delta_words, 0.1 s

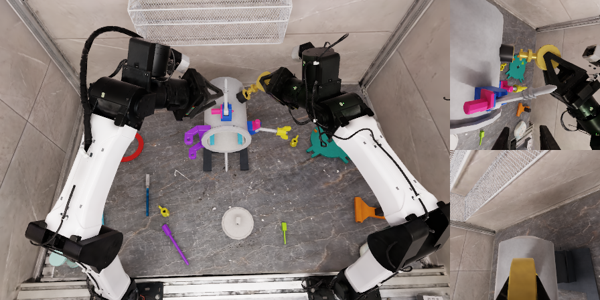R 110 521 467, -52 48 71, 70 72 2, 18. L -24 471 377, 72 57 40, 58 -81 10, 24. Camera 838, 0 89 45, 100 0 0

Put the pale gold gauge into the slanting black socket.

R left 3 down 8 away 1 tipnear 1 close 14 L right 0 tipaway 0 close 1
